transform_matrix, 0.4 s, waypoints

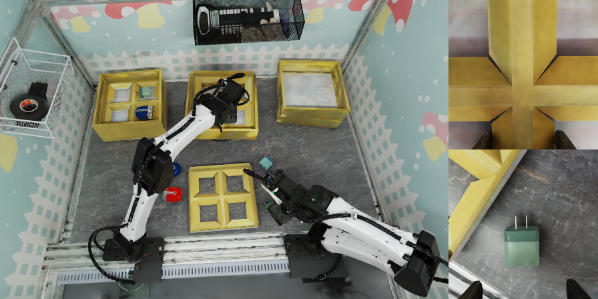R 113 -186 81, 22 17 -96, 62 -79 0, 63. L 456 -4 138, 53 -2 -85, -4 -100 0, 46. Camera -121 2 979, 45 -1 -89, -2 -100 0
right matrix: 0.756 0.616 0.220 0.113 0.592 -0.788 0.169 -0.186 0.277 0.003 -0.961 0.081; gripper: 0.063
left matrix: 0.844 -0.045 0.534 0.456 -0.040 -0.999 -0.021 -0.004 0.535 -0.004 -0.845 0.138; gripper: 0.046

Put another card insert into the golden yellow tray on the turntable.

right matrix: 0.753 0.620 0.220 0.114 0.593 -0.785 0.179 -0.186 0.284 -0.004 -0.959 0.082
left matrix: 0.863 -0.061 0.502 0.446 -0.056 -0.998 -0.024 0.001 0.503 -0.007 -0.864 0.138; gripper: 0.043
